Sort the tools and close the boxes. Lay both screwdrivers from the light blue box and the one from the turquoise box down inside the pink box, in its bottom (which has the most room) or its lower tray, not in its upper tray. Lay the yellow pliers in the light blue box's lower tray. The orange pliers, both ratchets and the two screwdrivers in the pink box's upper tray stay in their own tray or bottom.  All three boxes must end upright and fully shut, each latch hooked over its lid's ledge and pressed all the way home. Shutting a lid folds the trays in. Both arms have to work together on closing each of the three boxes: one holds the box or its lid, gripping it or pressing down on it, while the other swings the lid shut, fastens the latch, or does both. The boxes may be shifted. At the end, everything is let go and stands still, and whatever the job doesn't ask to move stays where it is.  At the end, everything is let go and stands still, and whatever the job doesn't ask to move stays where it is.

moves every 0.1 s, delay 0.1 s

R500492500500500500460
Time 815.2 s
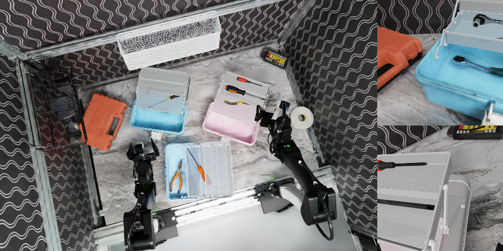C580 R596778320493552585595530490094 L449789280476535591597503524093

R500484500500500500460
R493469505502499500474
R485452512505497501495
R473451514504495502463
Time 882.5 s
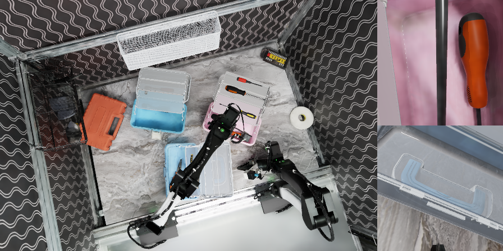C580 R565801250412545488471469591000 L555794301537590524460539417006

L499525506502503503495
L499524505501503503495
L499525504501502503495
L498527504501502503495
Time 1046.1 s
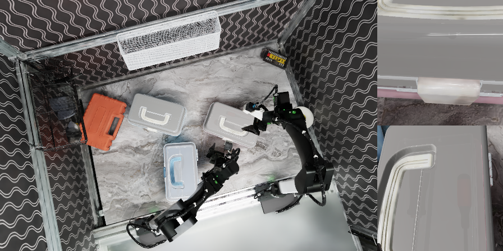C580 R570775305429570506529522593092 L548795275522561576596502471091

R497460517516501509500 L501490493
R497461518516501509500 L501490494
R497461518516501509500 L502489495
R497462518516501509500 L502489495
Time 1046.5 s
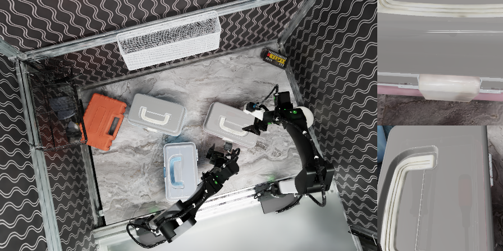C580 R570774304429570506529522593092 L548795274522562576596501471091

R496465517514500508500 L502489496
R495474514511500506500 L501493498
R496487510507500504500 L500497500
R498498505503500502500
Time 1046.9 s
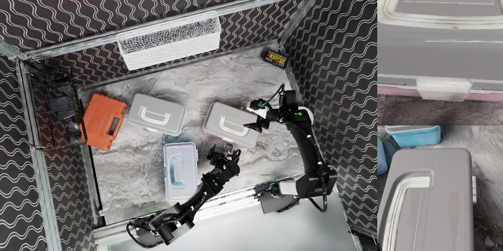C580 R569764308424564514528512595092 L549792273523561576596500471091

R500502502
R501504500
R501505499
R501505498
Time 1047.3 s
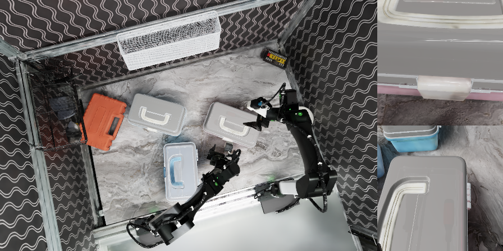C580 R569763309424562516528510595092 L548792273523562576596500471091

R501505498
R501504498
R500503499
R500502499
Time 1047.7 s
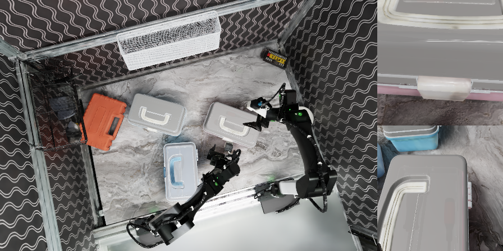C580 R569764309424563515528511595092 L549792273523561576596500471091

R501502499
R501502499
R500502499
hold
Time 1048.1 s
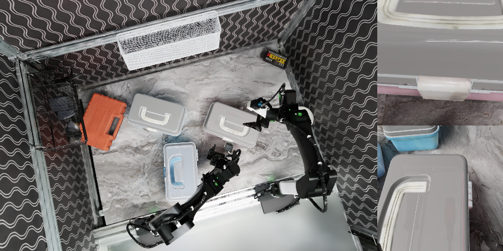C580 R569764309424563515528511595092 L549792273523561576596500471091

hold
hold
hold
hold
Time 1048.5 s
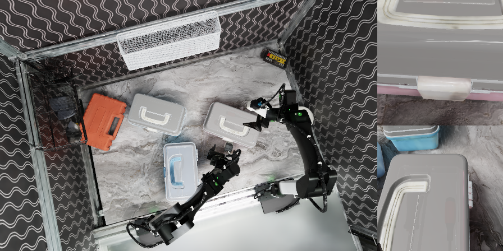C580 R569764309424563515528511595092 L549792273523561576596500471091

hold
hold
hold
hold
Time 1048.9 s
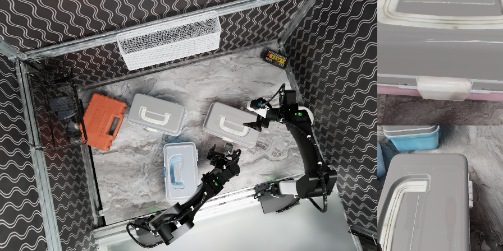C580 R569764309424563515528512595092 L549792273523561576596500471091

done
